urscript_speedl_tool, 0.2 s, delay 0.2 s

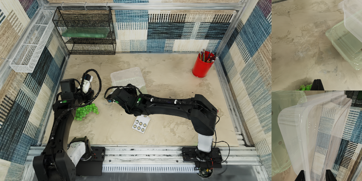R -41 735 489, -7 45 89, -14 -89 44, 28. L -249 747 473, 28 65 70, 93 0 -36, 0. Camera 925, -1 84 54, 100 1 0

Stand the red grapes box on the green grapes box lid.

speedl(in_tool([0.003, -0.020, 0.012, 0.00, 0.00, 0.00]), a=5) # right
rq_move(189) # right
speedl(in_tool([0.000, 0.000, 0.000, 0.00, 0.00, 0.00]), a=5) # left
rq_move(255) # left
